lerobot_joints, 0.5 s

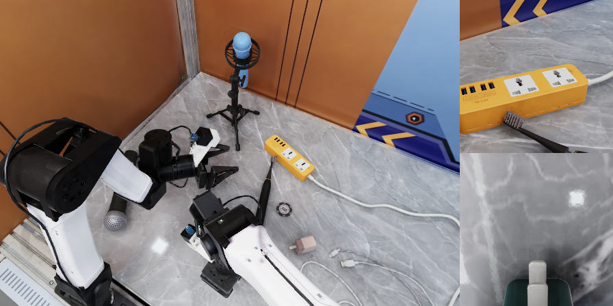R joints 64 131 106 -64 -1 -22, 190 97 35, 0 2 -100, 100 -7 0, 65. L joints 6 107 30 62 46 9, 404 226 109, 74 -65 -17, -65 -76 2, 66. Camera 42 7 709, 51 30 -80, 51 -86 0
{"right_j1.pos": 64.4, "right_j2.pos": 131.4, "right_j3.pos": 106.1, "right_j4.pos": -64.0, "right_j5.pos": -1.1, "right_j6.pos": -21.6, "right_grip.pos": 69, "left_j1.pos": 6.0, "left_j2.pos": 106.8, "left_j3.pos": 30.0, "left_j4.pos": 62.3, "left_j5.pos": 46.0, "left_j6.pos": 9.1, "left_grip.pos": 70}

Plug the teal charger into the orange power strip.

{"right_j1.pos": 64.5, "right_j2.pos": 132.3, "right_j3.pos": 104.8, "right_j4.pos": -61.8, "right_j5.pos": -1.1, "right_j6.pos": -22.0, "right_grip.pos": 27, "left_j1.pos": 6.0, "left_j2.pos": 106.8, "left_j3.pos": 30.0, "left_j4.pos": 62.3, "left_j5.pos": 46.0, "left_j6.pos": 9.1, "left_grip.pos": 71}
